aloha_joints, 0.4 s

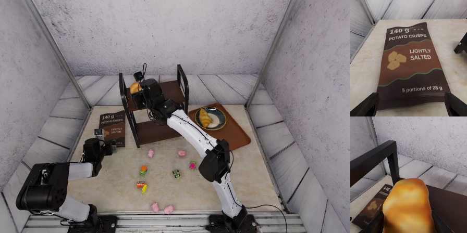R joints 44 124 131 -26 8 3, 478 110 368, 79 53 -31, 56 -83 0, 55. L joints 2 89 25 34 -5 -1, 388 333 86, 87 11 -48, 11 -99 -4, 87. Camera -130 -59 886, 66 0 -75, -1 -100 -1
[0.034, 1.552, 0.443, 0.595, -0.086, -0.011, 1.00, 0.775, 2.158, 2.293, -0.454, 0.143, 0.049, 0.63]

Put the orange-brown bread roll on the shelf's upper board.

[0.034, 1.552, 0.443, 0.595, -0.086, -0.011, 1.00, 0.774, 2.150, 2.290, -0.440, 0.141, 0.049, 0.59]
